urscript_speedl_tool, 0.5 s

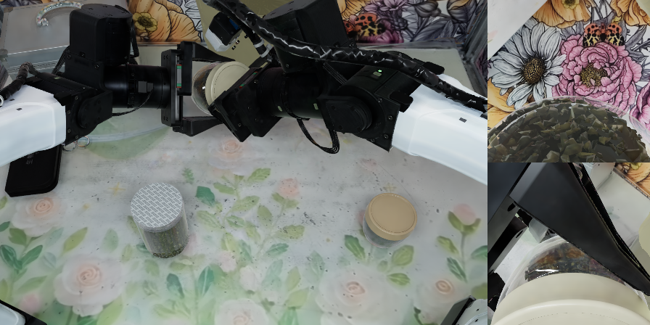R -9 428 429, -57 58 58, 65 -12 75, 78. L -23 445 450, 93 28 25, 3 -71 70, 79. Camera 704, 1 81 58, 100 -1 0

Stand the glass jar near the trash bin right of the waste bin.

speedl(in_tool([0.000, 0.002, 0.003, -0.02, 0.00, -1.73]), a=5) # right
rq_move(90) # right
speedl(in_tool([0.003, 0.003, -0.001, -0.01, 0.02, -0.01]), a=5) # left
rq_move(89) # left
